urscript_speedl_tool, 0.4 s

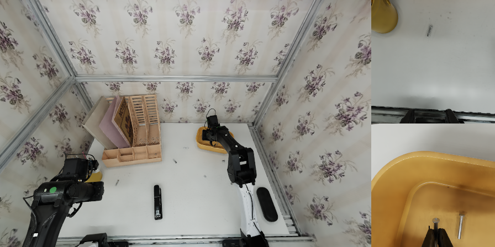R 155 834 654, -11 85 51, 99 13 1, 3. L -345 672 238, -4 94 33, 100 1 9, 28. Camera 883, 1 73 68, 100 -2 0

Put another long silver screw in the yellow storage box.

speedl(in_tool([-0.004, 0.003, 0.007, 0.00, 0.01, 0.02]), a=5) # right
rq_move(202) # right
speedl(in_tool([0.000, 0.000, 0.000, 0.00, 0.00, 0.00]), a=5) # left
rq_move(175) # left
